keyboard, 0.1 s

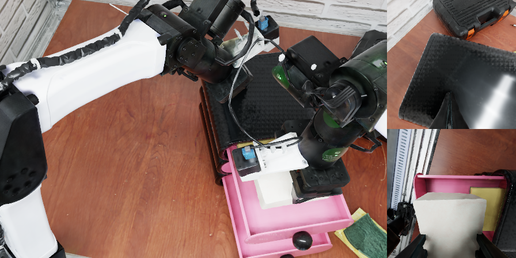R 158 554 259, -16 99 -4, -18 1 98, 58. L 94 566 459, 56 79 27, 44 0 -90, 0. Camera 766, 1 84 54, 100 -1 0

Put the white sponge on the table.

R> x40 L> s1
